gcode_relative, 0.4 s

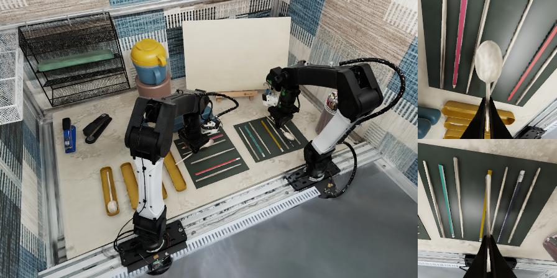R 213 -286 68, 1 3 -100, 7 -100 -3, 5. L 243 61 57, -2 -3 -100, -96 -29 3, 5. Camera -382 294 851, 61 -28 -74, -42 -91 0

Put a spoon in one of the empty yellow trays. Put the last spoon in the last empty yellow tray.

T1 G91 G1 X1.7 Y56.4 Z1.6 A1.1 B-0.3 C0.0 S0.0
T2 G91 G1 X-2.8 Y39.7 Z0.4 A-0.6 B-0.7 C11.0 S0.0
